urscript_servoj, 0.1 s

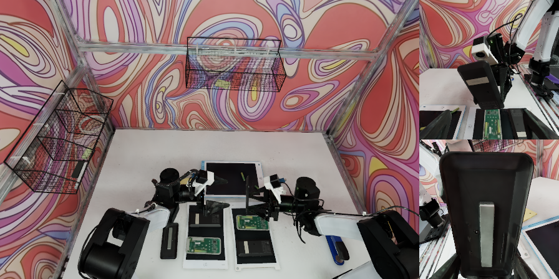R joints 19 91 29 45 -63 2, 274 -60 160, 14 98 -13, 94 -18 -29, 58. L joints -20 94 38 55 71 1, 279 35 215, -2 -100 -1, -100 2 1, 79. Camera -87 114 894, 66 -4 -75, -3 -100 3
servoj([0.3252, 1.5808, 0.5021, 0.7903, -1.1011, 0.0354]) # right
rq_move(91) # right
servoj([-0.3561, 1.6449, 0.6603, 0.9574, 1.2434, 0.0261]) # left
rq_move(32) # left

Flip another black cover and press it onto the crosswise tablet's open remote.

servoj([0.3884, 1.7566, 0.5993, 1.1422, -1.1802, 0.0092]) # right
rq_move(207) # right
rq_move(31) # left
